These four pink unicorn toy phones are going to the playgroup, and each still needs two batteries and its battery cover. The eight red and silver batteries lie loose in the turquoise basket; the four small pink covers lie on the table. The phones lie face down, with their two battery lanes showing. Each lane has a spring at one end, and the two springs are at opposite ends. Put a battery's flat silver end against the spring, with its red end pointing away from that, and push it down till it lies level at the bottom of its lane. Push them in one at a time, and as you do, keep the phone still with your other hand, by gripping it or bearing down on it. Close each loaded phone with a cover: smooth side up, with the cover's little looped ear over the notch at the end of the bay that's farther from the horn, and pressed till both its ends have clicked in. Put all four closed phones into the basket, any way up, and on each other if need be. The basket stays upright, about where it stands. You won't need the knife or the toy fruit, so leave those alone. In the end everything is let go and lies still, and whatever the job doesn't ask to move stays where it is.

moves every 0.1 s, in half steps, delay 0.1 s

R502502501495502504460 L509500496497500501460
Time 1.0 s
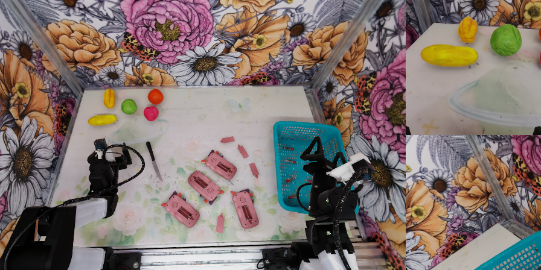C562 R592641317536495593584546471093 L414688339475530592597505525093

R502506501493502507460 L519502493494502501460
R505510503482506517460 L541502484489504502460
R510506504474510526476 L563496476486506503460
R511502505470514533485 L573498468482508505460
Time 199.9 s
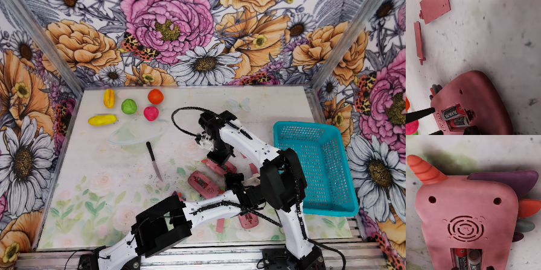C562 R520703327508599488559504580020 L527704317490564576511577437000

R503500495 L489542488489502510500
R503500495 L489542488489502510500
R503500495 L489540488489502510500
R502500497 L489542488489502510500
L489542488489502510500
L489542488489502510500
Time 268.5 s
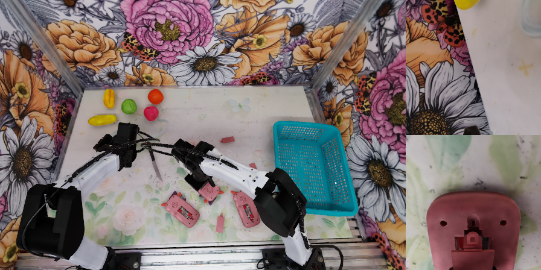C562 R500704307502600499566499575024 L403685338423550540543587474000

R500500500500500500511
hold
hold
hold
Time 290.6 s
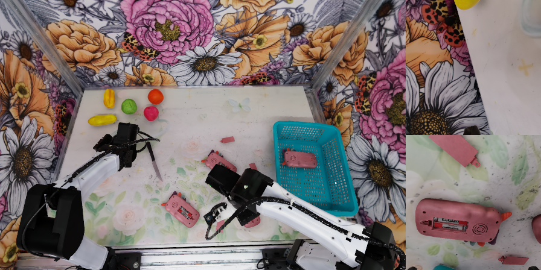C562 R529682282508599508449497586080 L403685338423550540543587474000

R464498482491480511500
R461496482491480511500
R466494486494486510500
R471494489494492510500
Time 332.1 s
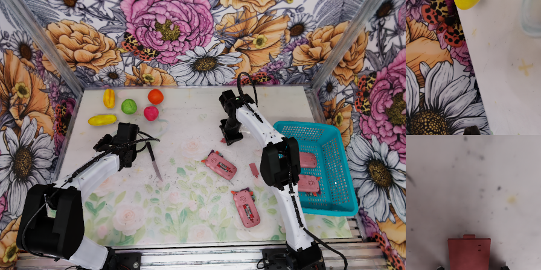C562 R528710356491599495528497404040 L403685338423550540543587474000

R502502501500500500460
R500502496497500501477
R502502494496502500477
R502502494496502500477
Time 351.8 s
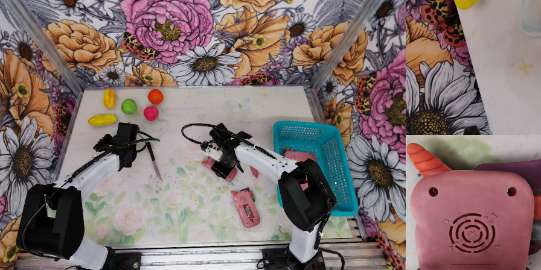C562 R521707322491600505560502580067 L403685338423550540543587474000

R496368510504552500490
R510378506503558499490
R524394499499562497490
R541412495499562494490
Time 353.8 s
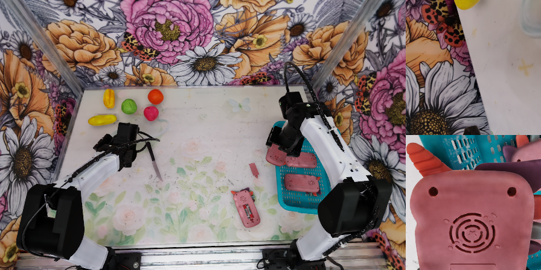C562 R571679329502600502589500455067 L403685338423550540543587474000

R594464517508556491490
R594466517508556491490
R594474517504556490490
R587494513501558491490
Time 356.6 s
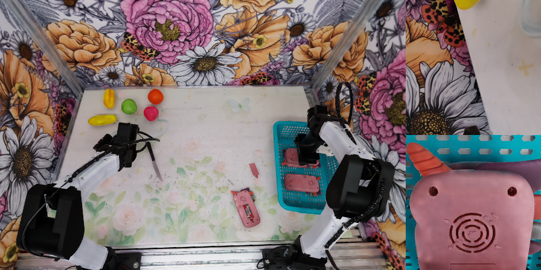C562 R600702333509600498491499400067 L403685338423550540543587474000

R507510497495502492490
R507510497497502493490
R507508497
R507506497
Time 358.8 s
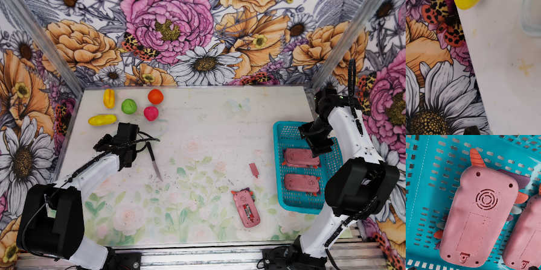C562 R600683335513599494527491404080 L403685338423550540543587474000

R411434472498438515500
R402440471499440516500
R401446470501440517500
R399454464501442517500
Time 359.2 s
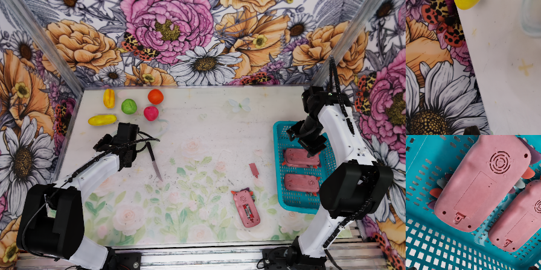C562 R587679332511599491557486419080 L403685338423550540543587474000

R400462460499442516500
R399462461501444517500
R399462464500444519500
R401460465501444520500
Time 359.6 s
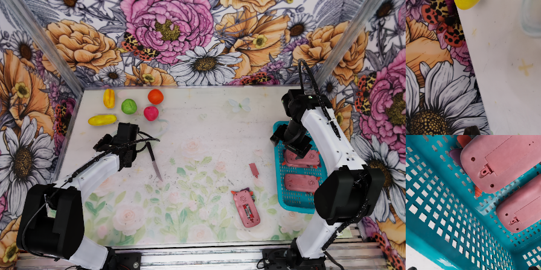C562 R573679328510599490578486439080 L403685338423550540543587474000

R402462464501444520500
R406466461501444520500
R408468462500444522500
R420480465498446522500
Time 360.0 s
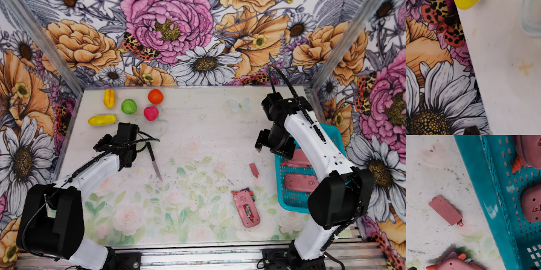C562 R559679324509599489592488464080 L403685338423550540543587474000

R429490469496446521500
R445508474492446521500
R454522483488444519500
R467538488486448517500
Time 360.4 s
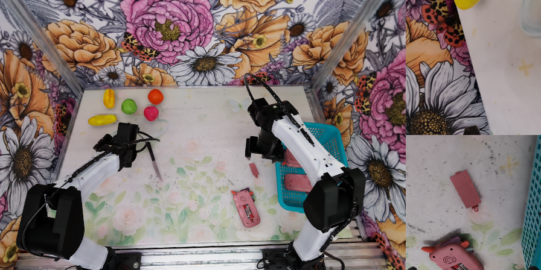C562 R552682321507599487599491486080 L403685338423550540543587474000

R475546491483452515500
R479542492486460515500
R479518496490470515500
R479508496493476515500
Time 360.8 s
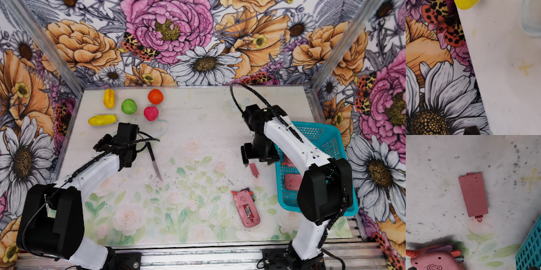C562 R551692320510597480599492508080 L403685338423550540543587474000

R479506496493478515500
R480506494493480515500
R481506493494482513500
R480504490492484512500
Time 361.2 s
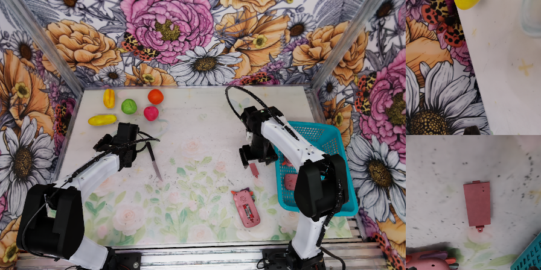C562 R551695320510597478598494517080 L403685338423550540543587474000

R480500490492486512500
R482502491492486512500
R482502491492486512500
R482498491495488511500
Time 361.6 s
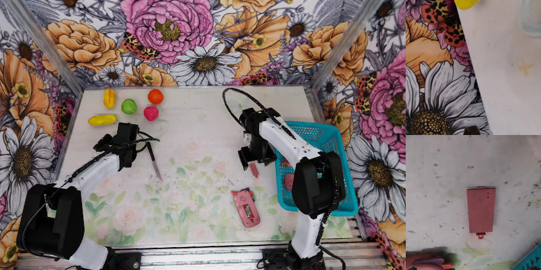C562 R551697320511597476597494522080 L403685338423550540543587474000

R482494491495492511500
R482488491496494510500
R482486491496496510500
R482486491496496510500
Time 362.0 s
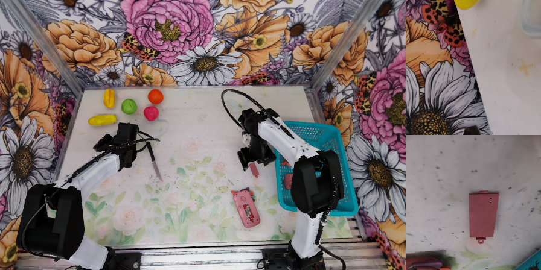C562 R551698320511596476597495524080 L403685338423550540543587474000

R482486491496496510500
R485486490496498510500
R490486494497498508500
R493486496
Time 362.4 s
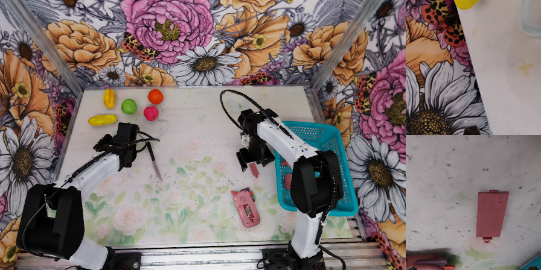C562 R549698319508596474597499526080 L403685338423550540543587474000

R497486501
R498488503
R500490504
R500492504
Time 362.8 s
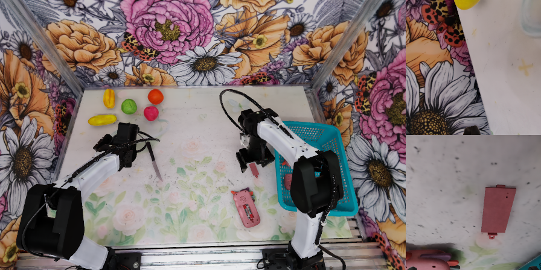C562 R549697319507596473596500527080 L403685338423550540543587474000

R502494504
R501494503
R501494503
R501494503
R501496503
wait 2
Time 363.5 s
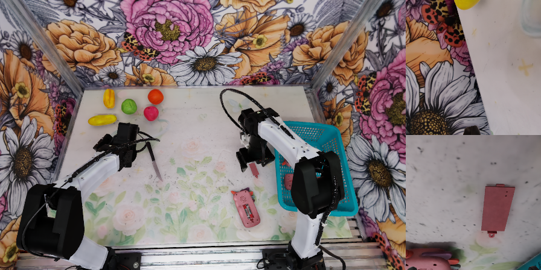C562 R549697319507596474596500527080 L403685338423550540543587474000

hold
hold
R507508504501502498460
R513516509501504498460
R520534513501504498479
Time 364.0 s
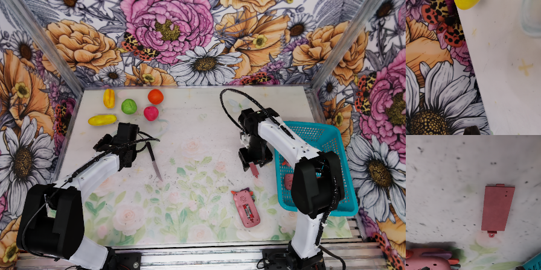C562 R549697319507596474596500526041 L403685338423550540543587474000

R524548515
R526556512498504499500
R519554503
R514556497494500498500
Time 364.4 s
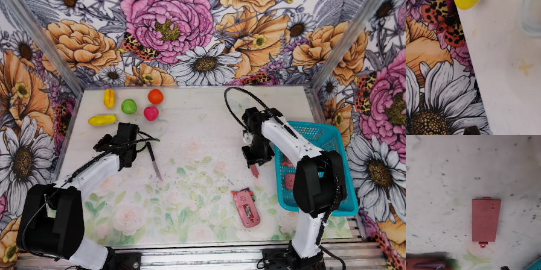C562 R551699322505597477597501524040 L403685338423550540543587474000

R510560495492498497500
R510562492490500496500
R510560492490500496500
R511558490490500496500
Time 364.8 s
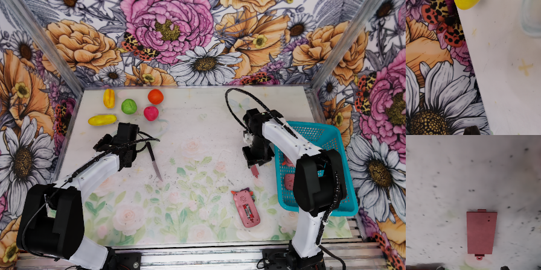C562 R552702323504597478597501524040 L403685338423550540543587474000

R509552489490500496500
R509552489490500496500
R509554487490500496500
R510552485490500496500
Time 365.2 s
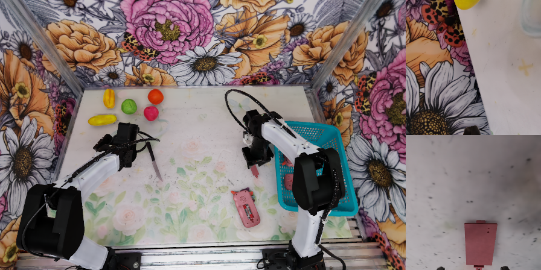C562 R552704323504598479597501524040 L403685338423550540543587474000

R510546485489500495500
R509542487489500495500
R509538487490500496500
R508536488490500496500
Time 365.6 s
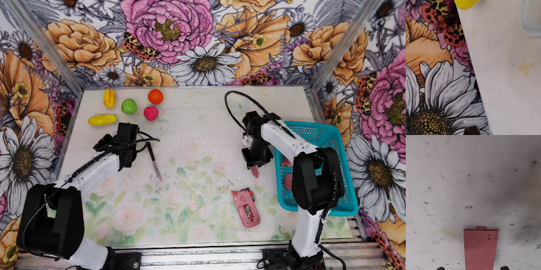C562 R552706323504597478597501524040 L403685338423550540543587474000

R508536488490500496500
R508532488490500496500
R506522490494500498500
R505508496
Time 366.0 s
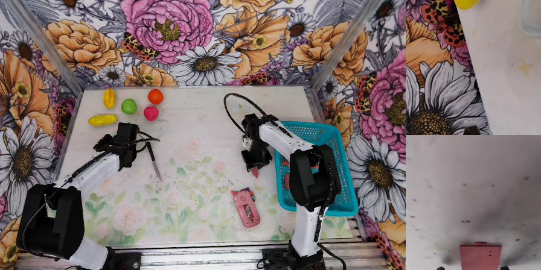C562 R553710322505596474597501523040 L403685338423550540543587474000

R504502498
hold
R503502499500500500460
R503502499500500500460
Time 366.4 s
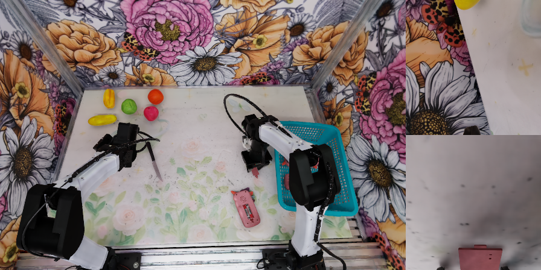C562 R553710322507596474597499524023 L403685338423550540543587474000

R498502499500500500478
R498502499500498500477
R498502499500498500477
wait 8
R497486498
R497470498
R494442484
R491412470
R483410449
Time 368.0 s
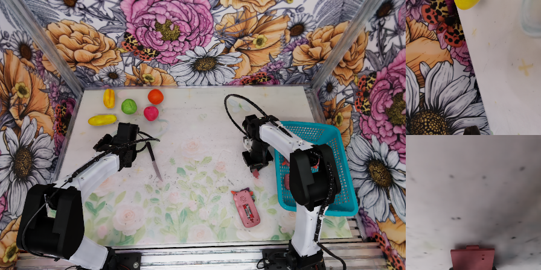C562 R554708320507596472597500524023 L403685338423550540543587474000

R477414433506498502490
R472436413503496502490
R471456403
R472466406
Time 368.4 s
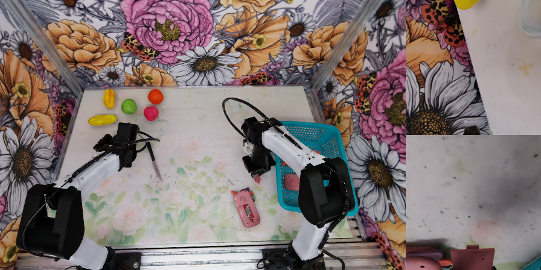C562 R551699311508596475596499527023 L403685338423550540543587474000

R472466411502502501490
R469464414
R467464417504502505490
R476470442504504505490
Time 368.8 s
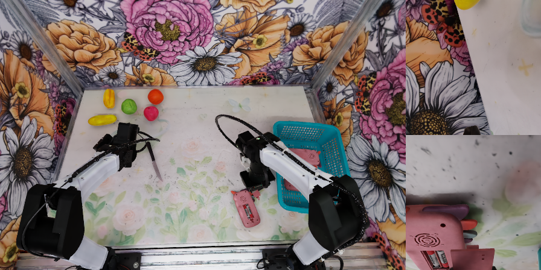C562 R547696294510596474595498531023 L403685338423550540543587474000

R480476447502504504490
R481482448501506503490
R482486443
R482484458502504504490
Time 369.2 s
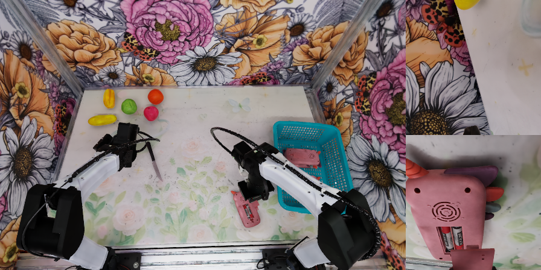C562 R545695286511596474595498531023 L403685338423550540543587474000

R485492471502504504490
R488500478502504504490
R489506481502504504490
R486506484504504505490
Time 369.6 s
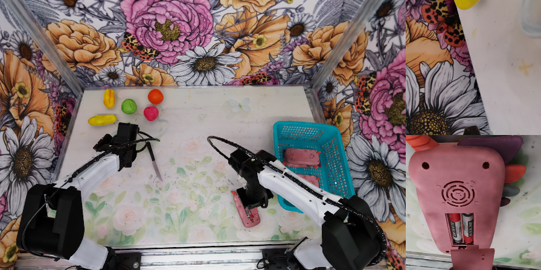C562 R545697282512596473595497531023 L403685338423550540543587474000

R486502489505502508490
R485498493505502508490
R486498496505502508490
R487500499506502506490
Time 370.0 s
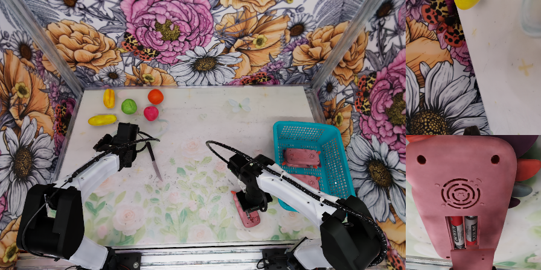C562 R544699281511596474595498531023 L403685338423550540543587474000

R488502497504502505490
R489498498504502505490
R489494498504502505490
R491492499502502504490
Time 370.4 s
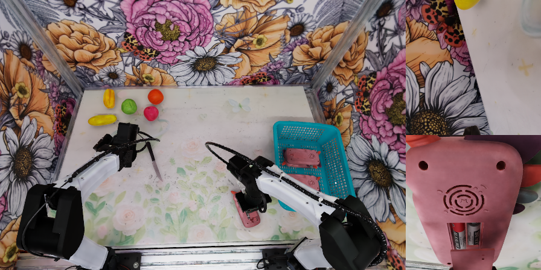C562 R544700281511596475595498531023 L403685338423550540543587474000

R492490497
R492490497
R492490497
R492490497
R494490498
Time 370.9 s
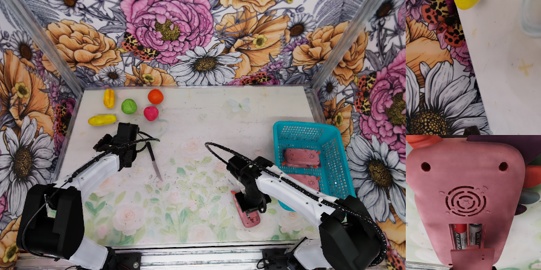C562 R543700281510596475595498531023 L403685338423550540543587474000

R496492500
R498494499
hold
hold
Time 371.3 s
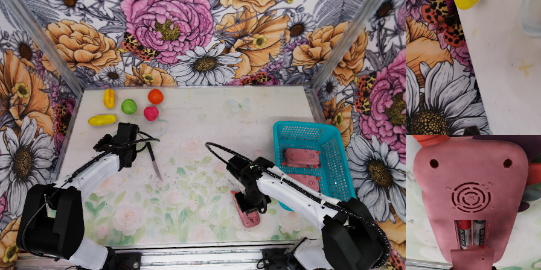C562 R543699280509596475595499530023 L403685338423550540543587474000

hold
hold
hold
R498498503
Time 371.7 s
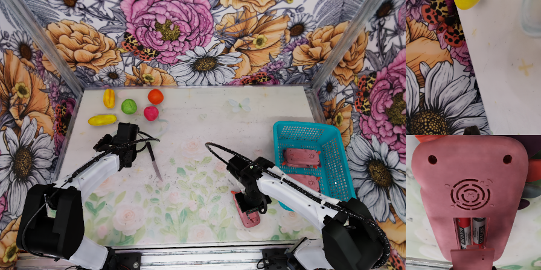C562 R543699280509596475595499531023 L403685338423550540543587474000

R496502502
R496506500
R497512501
R497518501
R500524500
R501528498
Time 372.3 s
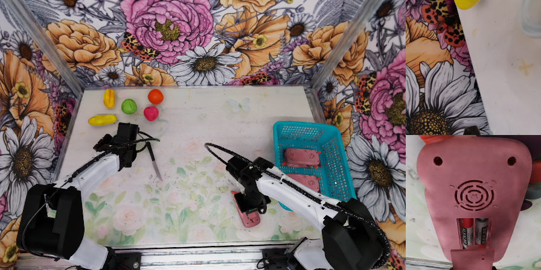C562 R542699280509597476595499531023 L403685338423550540543587474000

R503530495
R503530495
R503526495
R504524493
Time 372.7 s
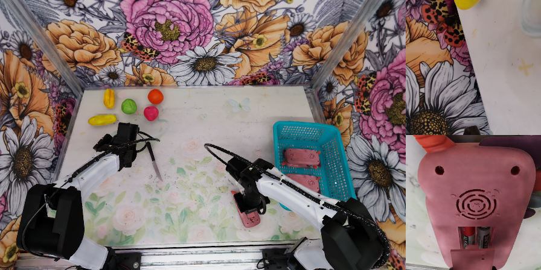C562 R542701281508597477595500531023 L403685338423550540543587474000

R506522494
R507520493
R507520493
R507520493
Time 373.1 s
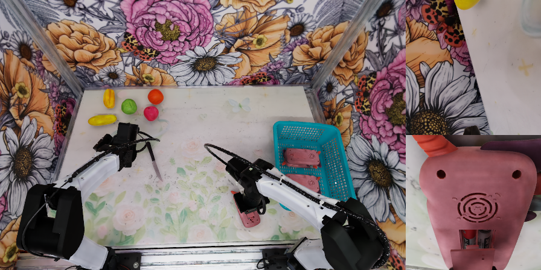C562 R542701281507597477595500531023 L403685338423550540543587474000

R506518494
R502512497
R501504498
hold
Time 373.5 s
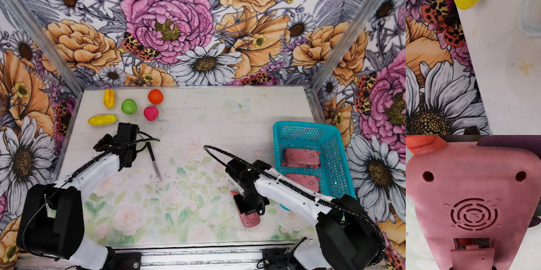C562 R542703280509597475595499531023 L403685338423550540543587474000

hold
hold
R500500500500500500514
R500500500500500500512
R500500500500500500511
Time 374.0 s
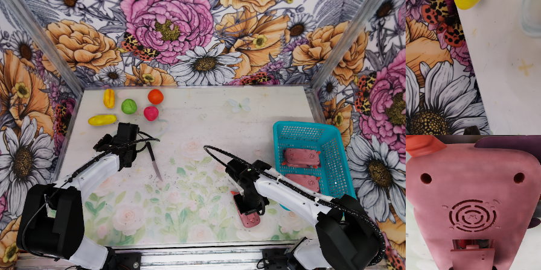C562 R542703280509597476595499531029 L403685338423550540543587474000

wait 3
R502494501
R501488503
R501482503
R500476504500498500500
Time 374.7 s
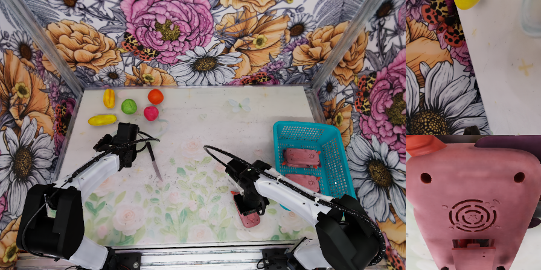C562 R543703280509596475595499531035 L403685338423550540543587474000

R498478506
R496480510
R496482510
R495484508
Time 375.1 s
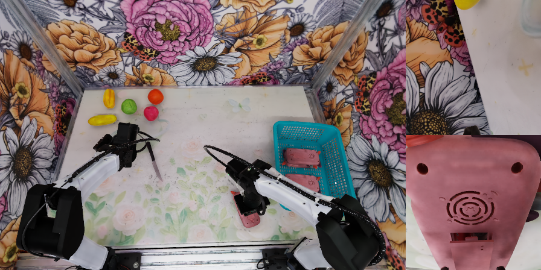C562 R543703279510596474595499531035 L403685338423550540543587474000

R495484508
R495486508
R500490504
R501494503
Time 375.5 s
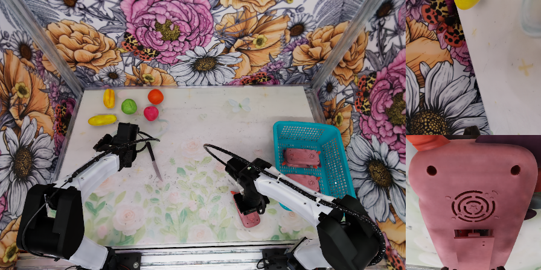C562 R542701280509596475595499531035 L403685338423550540543587474000

R502496501
hold
hold
hold
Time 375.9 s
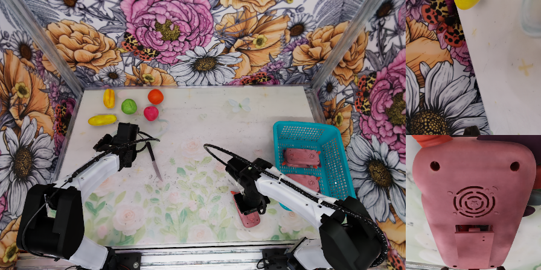C562 R542701280509596475595499532035 L403685338423550540543587474000

hold
R500500504502500501472
R501500506502500501472
R500504504502500501486
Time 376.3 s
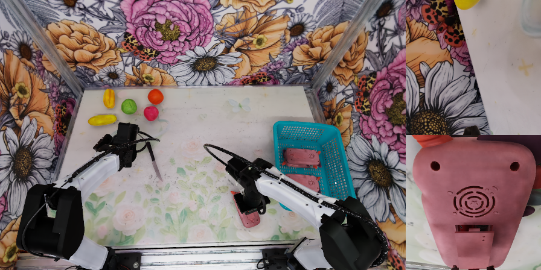C562 R542700280509596475595499532004 L403685338423550540543587474000

R500506504
R498512503
R498516503
R498522503
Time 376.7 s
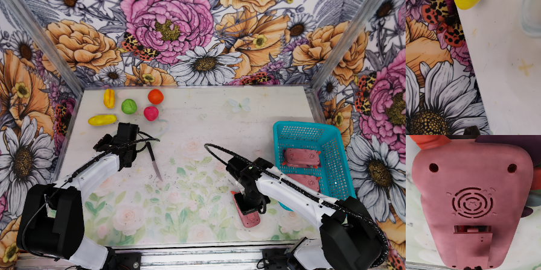C562 R542701281509597476595500532004 L403685338423550540543587474000

R500524500
R502528497
R506532494
R507534493
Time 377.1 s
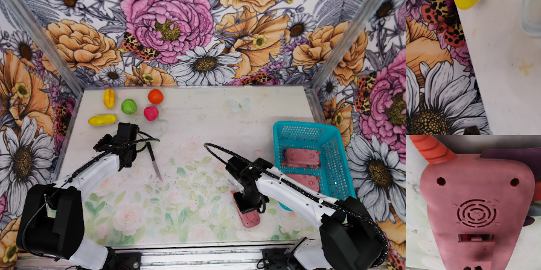C562 R541702282507597478595501532004 L403685338423550540543587474000

R506534494496500495500
R508536495496500495500
R508536495496500495500
R507532493
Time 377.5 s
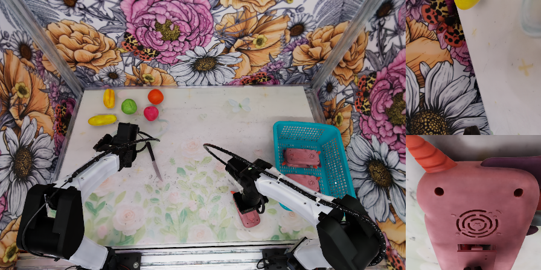C562 R541703282507597478595501532004 L403685338423550540543587474000

R507530493496500495500
R507528493496500495500
R507524493496500495500
R507524493496500495500
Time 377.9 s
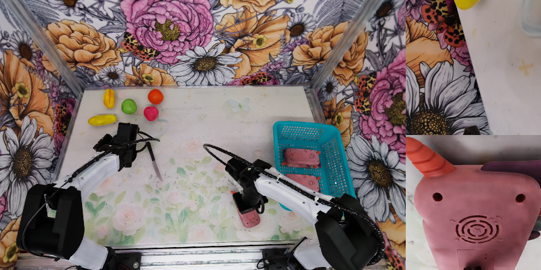C562 R541704282507597478595501532004 L403685338423550540543587474000

R507524493496500495500
R507522493
R507518493
R508518491496500495500
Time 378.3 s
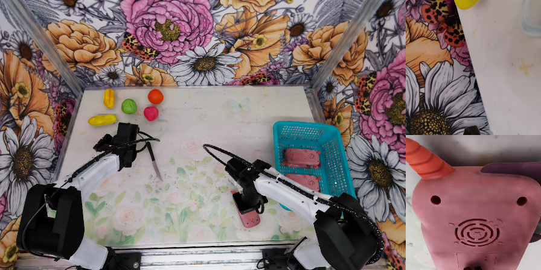C562 R541704282507597478595501532004 L403685338423550540543587474000

R505496496498500499540
R500472500500498500540
R502462501503498499540
R501452503503498499540
